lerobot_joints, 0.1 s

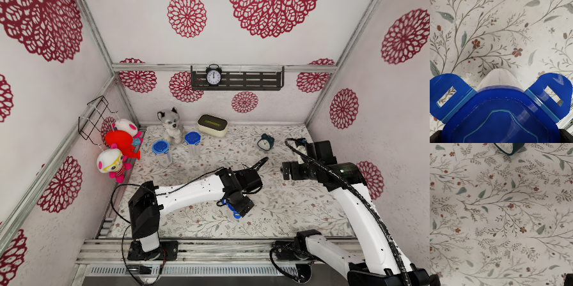R joints 8 60 69 -67 2 4, 248 -269 262, 58 5 -82, 8 -100 0, 92. L joints -68 101 85 -60 -3 -18, 158 -44 152, 17 -20 -96, -75 -66 0, 85. Camera -130 53 879, 64 0 -77, 0 -100 0
{"right_j1.pos": 8.0, "right_j2.pos": 59.5, "right_j3.pos": 68.8, "right_j4.pos": -67.1, "right_j5.pos": 1.9, "right_j6.pos": 4.2, "right_grip.pos": 99, "left_j1.pos": -67.5, "left_j2.pos": 101.2, "left_j3.pos": 84.8, "left_j4.pos": -59.6, "left_j5.pos": -3.3, "left_j6.pos": -18.4, "left_grip.pos": 92}

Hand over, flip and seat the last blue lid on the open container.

{"right_j1.pos": 8.0, "right_j2.pos": 59.5, "right_j3.pos": 68.8, "right_j4.pos": -67.1, "right_j5.pos": 1.9, "right_j6.pos": 4.2, "right_grip.pos": 100, "left_j1.pos": -67.5, "left_j2.pos": 101.2, "left_j3.pos": 84.8, "left_j4.pos": -59.6, "left_j5.pos": -3.4, "left_j6.pos": -18.4, "left_grip.pos": 80}
